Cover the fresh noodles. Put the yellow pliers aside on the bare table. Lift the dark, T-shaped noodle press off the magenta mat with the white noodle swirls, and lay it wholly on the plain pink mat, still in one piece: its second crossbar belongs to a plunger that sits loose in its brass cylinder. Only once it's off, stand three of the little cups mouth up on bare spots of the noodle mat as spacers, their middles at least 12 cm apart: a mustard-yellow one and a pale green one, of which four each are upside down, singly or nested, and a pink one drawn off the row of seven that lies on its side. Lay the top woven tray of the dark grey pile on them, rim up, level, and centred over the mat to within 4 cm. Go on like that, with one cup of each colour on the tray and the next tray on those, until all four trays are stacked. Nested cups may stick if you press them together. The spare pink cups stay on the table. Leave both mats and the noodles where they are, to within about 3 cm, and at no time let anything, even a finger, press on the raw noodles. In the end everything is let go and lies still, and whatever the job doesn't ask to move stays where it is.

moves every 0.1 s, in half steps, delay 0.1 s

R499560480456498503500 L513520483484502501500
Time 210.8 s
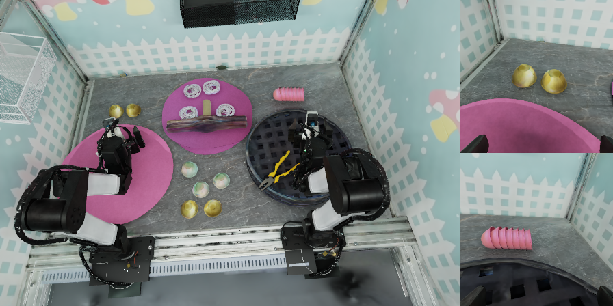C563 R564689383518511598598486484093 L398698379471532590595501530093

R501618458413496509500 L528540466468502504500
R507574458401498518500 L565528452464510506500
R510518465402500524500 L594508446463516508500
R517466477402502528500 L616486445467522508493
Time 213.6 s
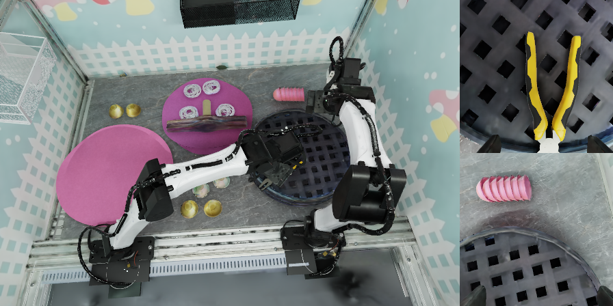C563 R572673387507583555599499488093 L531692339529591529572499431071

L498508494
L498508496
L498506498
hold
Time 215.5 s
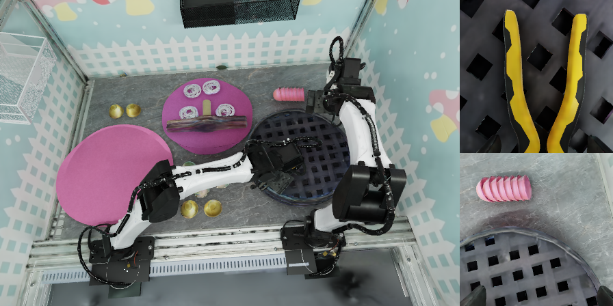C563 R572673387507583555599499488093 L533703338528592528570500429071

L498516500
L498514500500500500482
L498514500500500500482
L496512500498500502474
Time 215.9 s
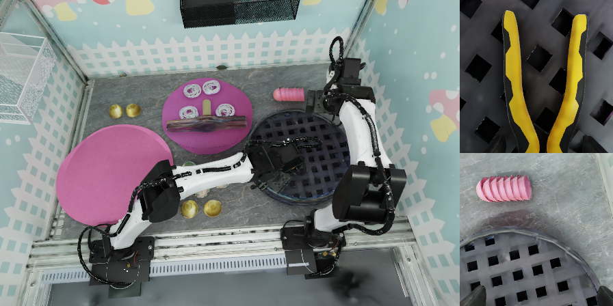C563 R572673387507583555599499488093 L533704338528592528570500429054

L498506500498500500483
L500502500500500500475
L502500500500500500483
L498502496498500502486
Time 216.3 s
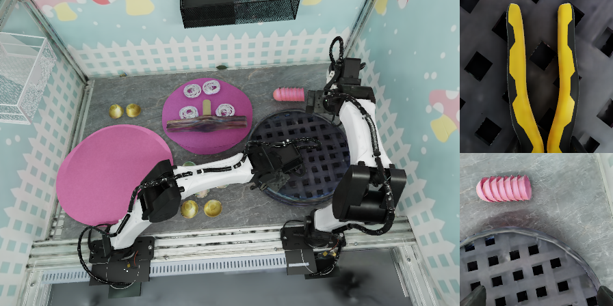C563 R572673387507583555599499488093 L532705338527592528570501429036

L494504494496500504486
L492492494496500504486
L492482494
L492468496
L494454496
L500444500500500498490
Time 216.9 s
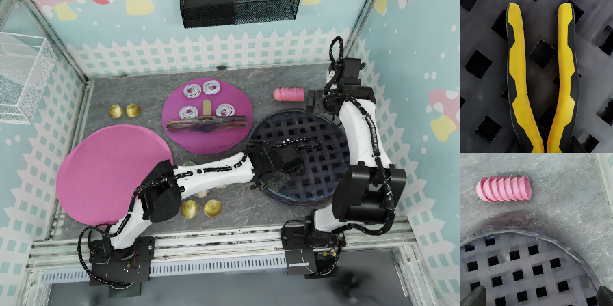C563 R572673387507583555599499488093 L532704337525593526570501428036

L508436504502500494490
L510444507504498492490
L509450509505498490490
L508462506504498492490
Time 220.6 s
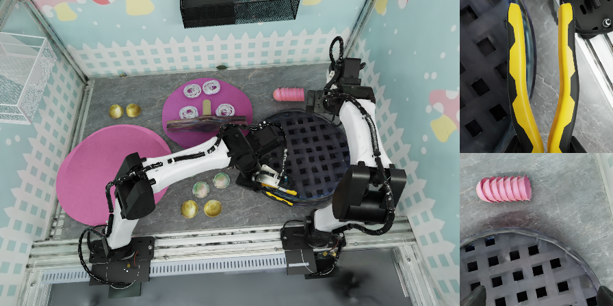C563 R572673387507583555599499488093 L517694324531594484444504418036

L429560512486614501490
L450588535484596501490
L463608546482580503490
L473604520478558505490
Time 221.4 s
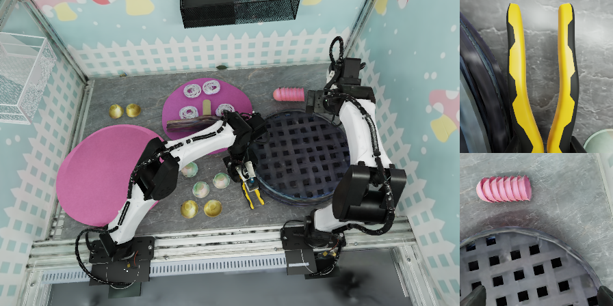C563 R572673387507583555599499488093 L508712338516595472406505466036

L484550463475504509490
L486544463475502509490
L486540463475500509490
L486536463475500509490
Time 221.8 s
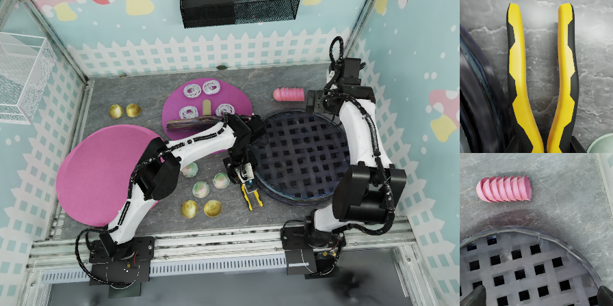C563 R572673387507583555599499488093 L508714338515595472406506467036

L486534463475500509490
L486530463475500509490
L486530463475500509490
L486528465477500509490
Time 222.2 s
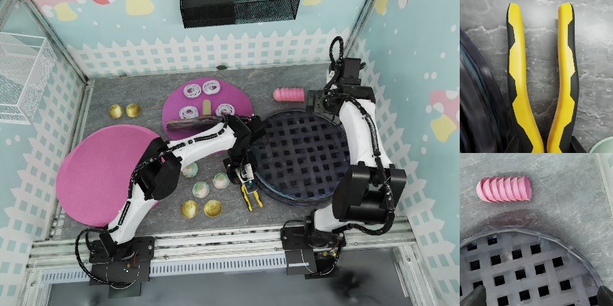C563 R572673387507583555599499488093 L507716337514594470405504468036

L490516469482498507490
L493502480488498503490
L495498486492500503490
L497496492
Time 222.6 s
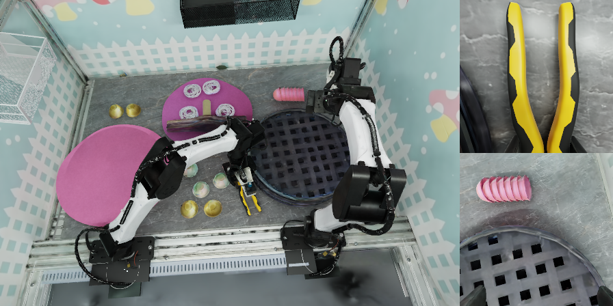C563 R572673387507583555599499488093 L506719334512592463406499467036

L498496496
L502496500
L504494502
L504494504
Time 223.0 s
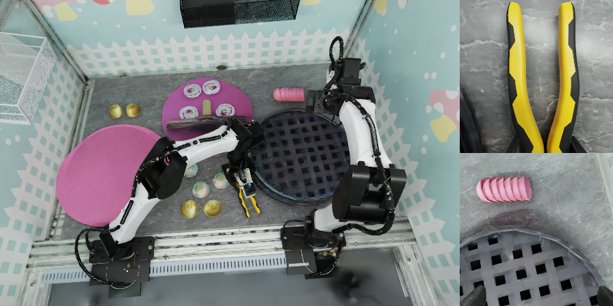C563 R572673387507583555599499488093 L505719333511591461406497467036

L504494506
L504494506
L504496504
L502498504
hold
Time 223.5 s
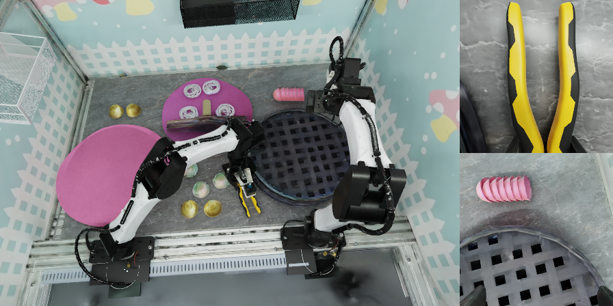C563 R572673387507583555599499488093 L506719333511592461406498467036

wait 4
L500504502
L500512502
L500512502500500498514
L500510502
L498510500500500500512
L502510500
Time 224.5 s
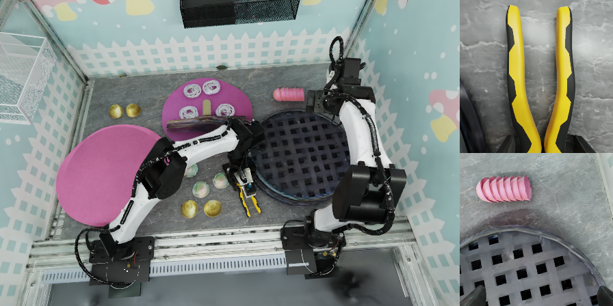C563 R572673387507583555599499488093 L506718333511591461406498467049

L496510496500500502516
L492508494498500504515
L496490494498498502508
L498470492496496502500
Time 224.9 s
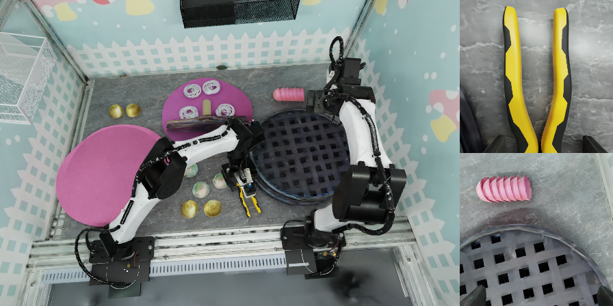C563 R572673387507583555599499488093 L505718333511591461406497467063

L497444522494482494500
L495420554495468488500
L474422593491448483500
L452424627489432483500
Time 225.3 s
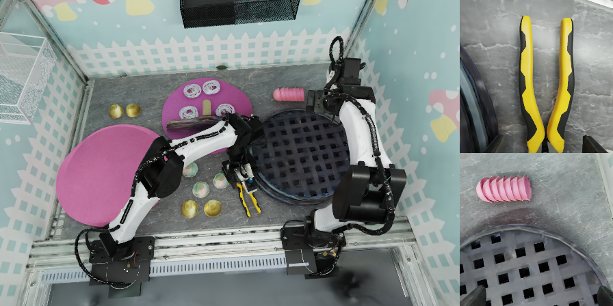C563 R572673387507583555599499488093 L506712338520589460409501458063

L430428632487426483506
L424430626485426481506
L419424607485428479505
L418420599487428479500
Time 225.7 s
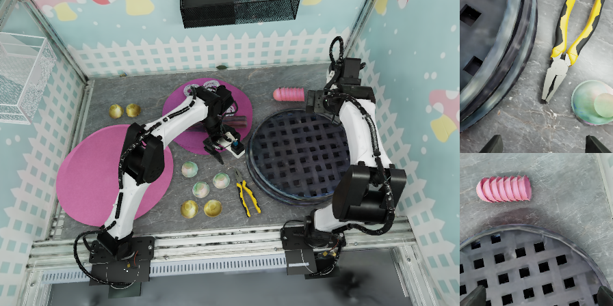C563 R572673387507583555599499488093 L494704359539585465430503429069

L413426603487426477500
L413434611490424475500
L411462617489424477500
L411484619489426477500
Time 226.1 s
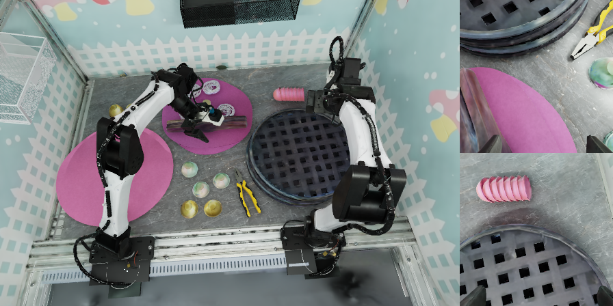C563 R572673387507583555599499488093 L478694377559579480463505407070

L421504603489434481500
L434516588489444483500
L456518563491460487500
L471518546493470490500
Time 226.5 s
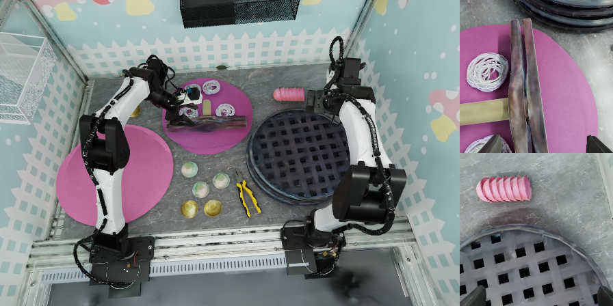C563 R572673387507583555599499488093 L462694394569572500498501400070

L488520527494482494500
L495524514494490496500
L497522510496494498500
L498522506496496498500
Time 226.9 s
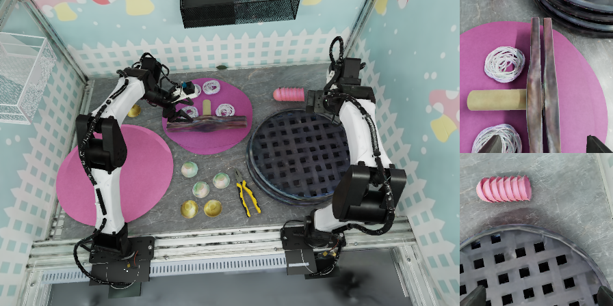C563 R572673387507583555599499488093 L461693396570571503504500400070

L496522506496496498500
L496522506496496498500
L496520504
L496516504
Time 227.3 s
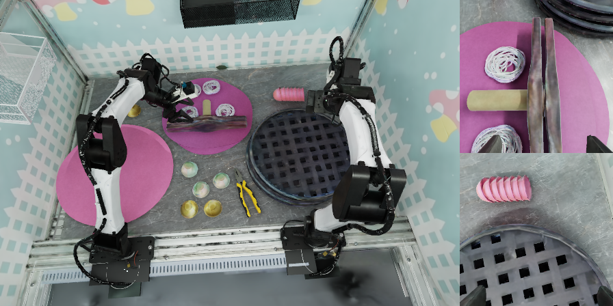C563 R572673387507583555599499488093 L461695397571570503505499400070

L498510502
hold
hold
hold
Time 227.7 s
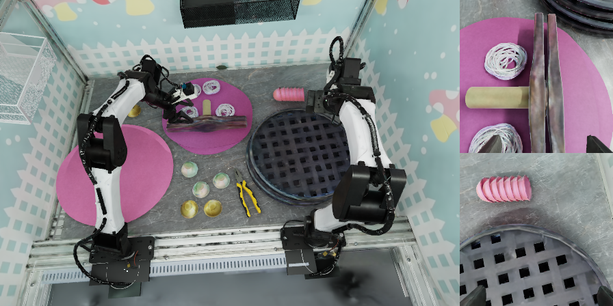C563 R572673387507583555599499488093 L461696397571570503506499400070

hold
L510516501502500500500
L520534503506500500500
L526550502
L528552502504502500500
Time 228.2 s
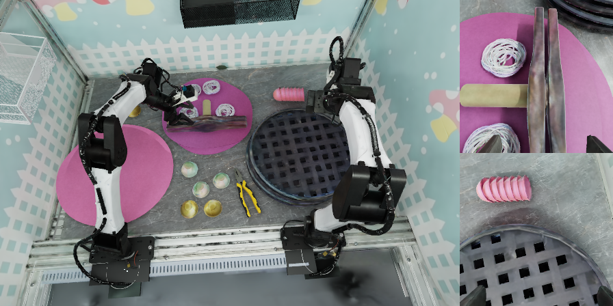C563 R572673387507583555599499488093 L461702396571570503507497400070

L528542504
L524536503
L516530501502502502500
L512522501
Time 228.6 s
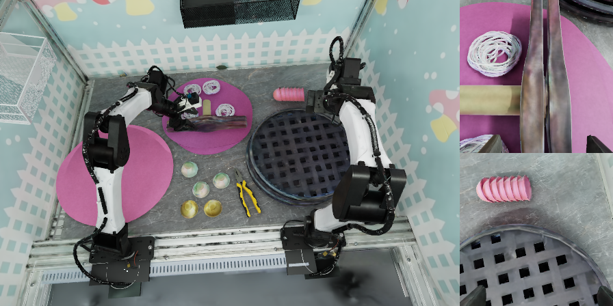C563 R572673387507583555599499488093 L464708396572570502506497400070

L510514503
L510508501
L510504501
L508504498
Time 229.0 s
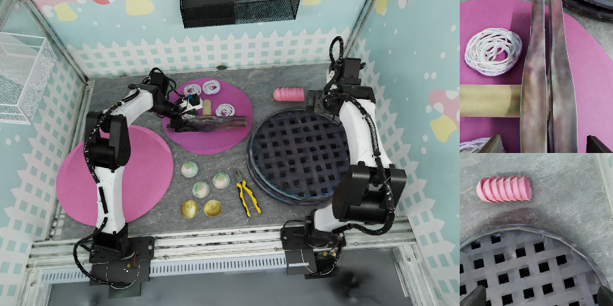C563 R572673387507583555599499488093 L464709396572570503506498400070

L508504498500502502486
L508504498500500502486
L506504498500500502475
L504500500502500502482
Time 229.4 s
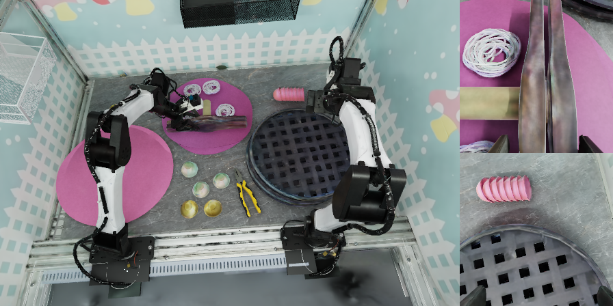C563 R572673387507583555599499488093 L465710396572570502506498400049

L500500500502500502473
L498500502502500502481
L496502496498500504484
L497502492496500504484
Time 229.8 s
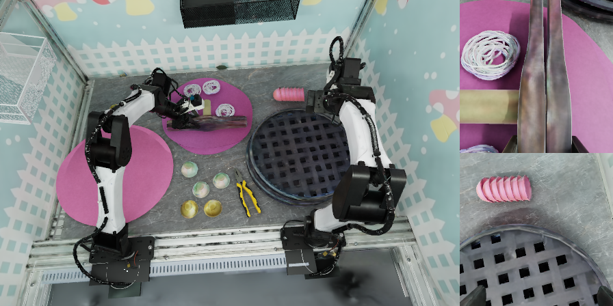C563 R572673387507583555599499488093 L465710396572570502506498400039

L495486490494500504484
L495468488494500504490
L497444492
L498420496498500502490
L502408504504500498490
L509398517513502491490
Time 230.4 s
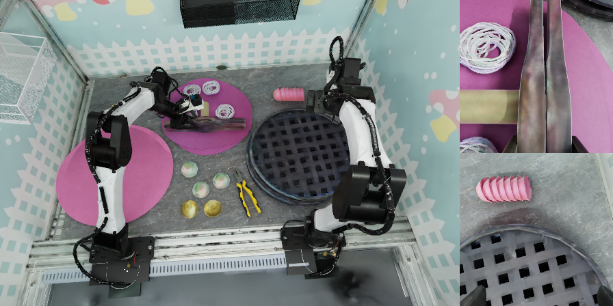C563 R572673387507583555599499488093 L463708394567574498507492401039

L513408517515502489490
L513418515515502487490
L513428511513502487490
L513430511515502487490
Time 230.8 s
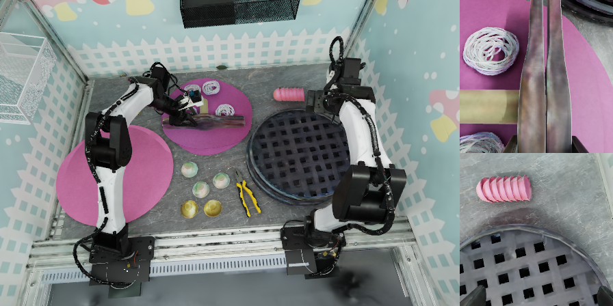C563 R572673387507583555599499488093 L463705394567575499507492401039

L513430513515502487490
L515430513515504487490
L513430513515504487490
L513436511515502487490
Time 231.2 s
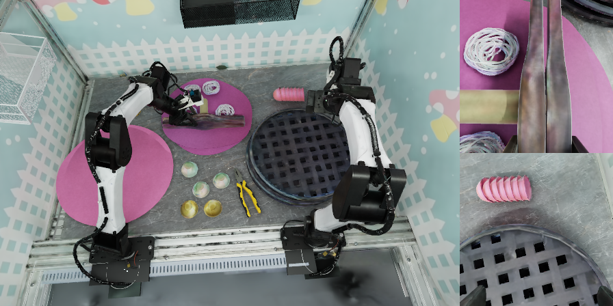C563 R572673387507583555599499488093 L464703396567574500507494400039

L512450503509502489490
L510468501507502490490
L506490500502502494490
L502506502
